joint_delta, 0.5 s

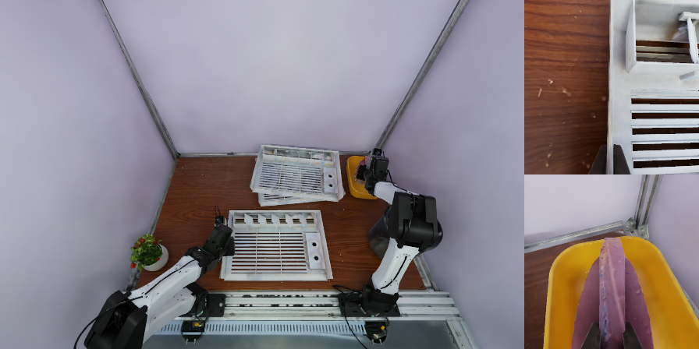R joints -11 113 72 10 7 3, 539 -431 118, 79 -28 -54, -32 -95 2, 18. L joints -30 55 18 -19 -13 -28, 222 217 41, 58 -9 -81, -1 -99 10, 5. Camera -112 53 891, 63 2 -78, 0 -100 -2

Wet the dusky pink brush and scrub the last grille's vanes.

R490396556343491497482 L500500500500500500495
